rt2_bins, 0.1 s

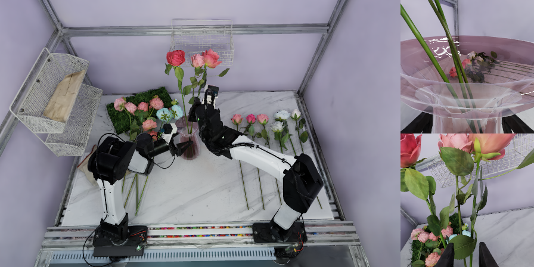R 409 -8 321, 97 17 -18, 10 -93 -35, 26. L 371 51 142, 42 -91 0, -91 -42 1, 74. Camera -194 -6 994, 56 0 -83, -2 -100 -1

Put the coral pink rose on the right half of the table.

0 134 126 133 127 129 128 184 128 128 128 128 128 128 75
